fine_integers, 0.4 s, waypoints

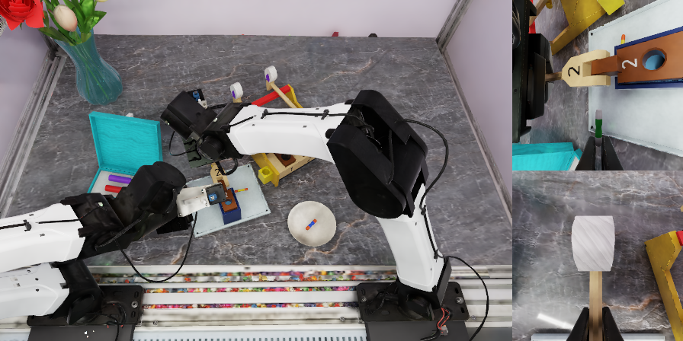R 325 93 60, 52 18 -84, 33 -95 0, 10. L 205 128 68, 63 -30 -72, -78 -24 -58, 4. Camera -120 2 709, 51 -2 -86, -1 -100 1
32493,9311,5995,-28843,-4834,-8579,962,20482,12849,6838,-20712,17985,-10685,438

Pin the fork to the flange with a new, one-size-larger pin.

32514,9349,6035,-28818,-4907,-8611,0,20740,11846,6871,-21017,18003,-10789,0
